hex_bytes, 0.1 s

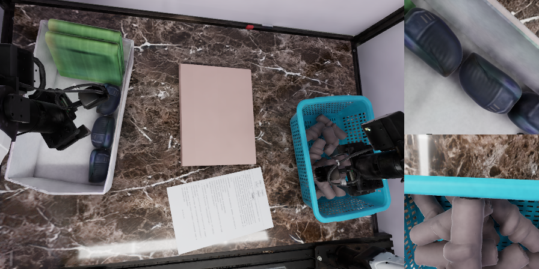R 496 551 -8, 4 100 -9, -13 10 99, 76. L -157 585 104, 32 94 11, 53 -8 -84, 60. Camera 702, 22 97 14, 98 -22 0

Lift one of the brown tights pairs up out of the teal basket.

81880C84281A7F28053717F17E07BA7FD7D28E75D4
